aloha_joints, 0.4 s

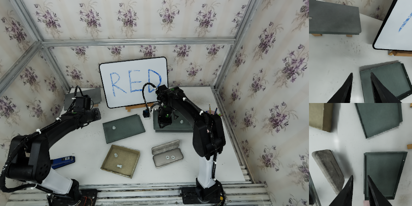R joints 24 110 96 -71 -10 -63, 328 -116 129, 0 21 -98, 100 -2 0, 28. L joints -8 90 57 -16 -3 -20, 410 262 116, 65 -2 -76, 18 -97 18, 35. Camera -146 -66 863, 65 -2 -76, -2 -100 0
[-0.142, 1.572, 0.987, -0.281, -0.053, -0.348, 0.38, 0.411, 1.927, 1.668, -1.245, -0.183, -1.108, 0.30]

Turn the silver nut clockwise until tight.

[-0.183, 1.694, 1.172, -0.600, 0.010, -0.031, 0.37, 0.411, 1.927, 1.668, -1.246, -0.183, -1.108, 0.31]
